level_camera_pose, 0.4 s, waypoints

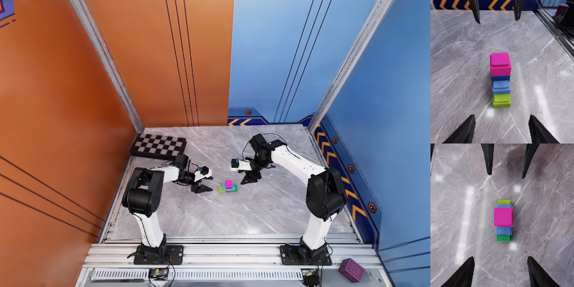R 120 774 429, -54 84 -9, -9 5 99, 61. L -33 830 422, 90 44 -4, -3 -3 -100, 62. Camera 900, -1 77 64, 100 1 0
R530693357446584491491505599061 L492708356590544496497497400062

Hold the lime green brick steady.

done
